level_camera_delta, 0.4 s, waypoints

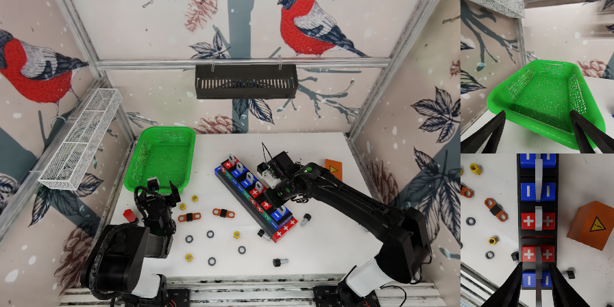R 149 737 408, -22 93 28, 79 0 61, 36. L -276 753 461, -34 12 93, 94 2 34, 90. Camera 887, 0 77 64, 100 0 0

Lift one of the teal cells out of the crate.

R502524503498501498499 L500500500
